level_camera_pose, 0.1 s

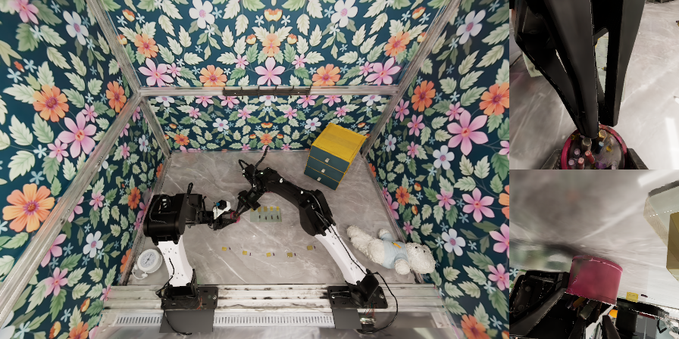R -80 852 437, -62 68 -39, 70 25 -67, 12. L -108 878 430, 91 35 20, 22 -2 -98, 45. Camera 906, -1 78 63, 100 1 0
R480713359438568461570525433012 L473720357591535520522498402045

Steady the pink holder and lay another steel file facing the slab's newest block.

R480713359438568461570525433011 L473720357592535520522498402038
